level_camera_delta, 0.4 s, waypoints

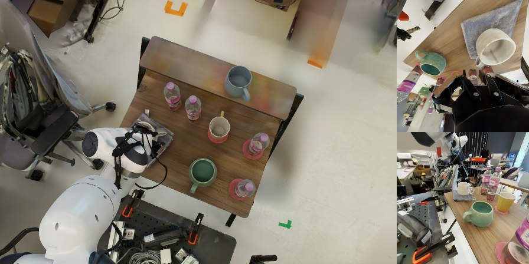R -146 1106 244, 42 88 22, -57 6 82, 44. Camera 1264, 0 97 24, 100 0 0

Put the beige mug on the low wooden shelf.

R433510485499498501499
